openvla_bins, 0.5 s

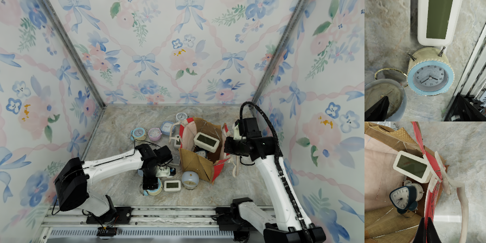R 213 118 723, -17 17 97, 96 24 13, 3. L -151 288 784, -7 65 76, 9 76 -64, 89. Camera 884, 0 -63 -78

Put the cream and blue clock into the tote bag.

128 128 128 128 128 128 0 126 137 137 129 131 137 248
